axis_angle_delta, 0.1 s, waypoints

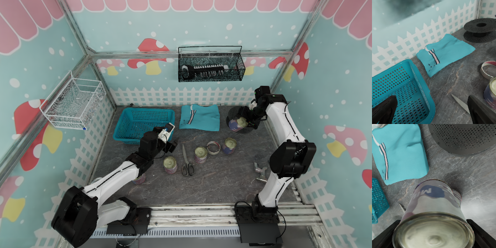R 416 -269 218, 30 28 -91, -37 -85 -38, 74. L 341 117 211, 82 -44 -35, -54 -81 -24, 93. Camera -118 42 881, 62 -1 -79, -1 -100 1

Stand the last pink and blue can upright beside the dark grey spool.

right position: 0.0 -4.5 -2.1; rotation: -0.55 0.62 0.56 5.4; gripper: 3.3
left position: -0.6 4.1 -0.6; rotation: -0.09 0.74 0.67 10.9; gripper: 9.3
